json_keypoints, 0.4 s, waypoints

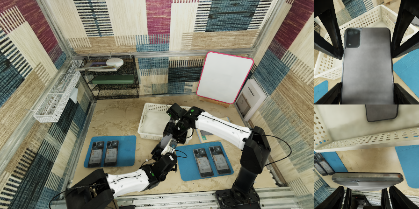R 293 -21 155, 8 35 -93, -46 -82 -35, 73. L 255 13 126, 84 -30 -46, -48 -80 -35, 76. Camera -72 88 879, 65 -7 -76, -14 -99 -2
{"right": {"points": [283.5, -63.0, 267.1, 314.4, 17.4, 171.4, 271.9, -58.8, 139.0]}, "left": {"points": [154.9, 49.5, 180.7, 231.9, -25.2, 108.5, 278.5, 52.0, 142.6]}}

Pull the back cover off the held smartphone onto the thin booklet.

{"right": {"points": [284.6, -61.9, 267.3, 312.3, 12.1, 168.5, 274.8, -53.5, 141.4]}, "left": {"points": [154.4, 50.0, 181.1, 235.3, -18.9, 112.6, 273.9, 45.1, 140.2]}}
